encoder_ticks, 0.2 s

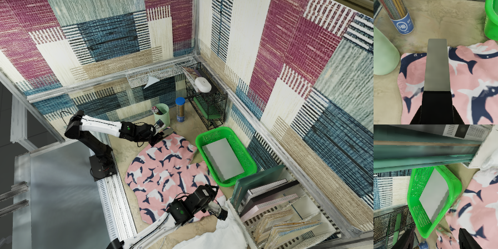R joints 11 86 72 -22 -1 79, 441 -215 233, 79 18 -59, -53 -29 -80, 52. L joints -24 75 52 -28 -28 -25, 346 239 160, 70 20 -69, 23 -97 -5, 26. Camera 199 -425 1152, 27 54 -80, 90 -44 0
2169,3026,2866,1801,2036,2950,52,1779,2896,2645,1733,1732,1764,26

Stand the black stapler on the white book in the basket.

2169,3026,2866,1801,2036,2950,53,1763,2942,2734,1788,1718,1790,0
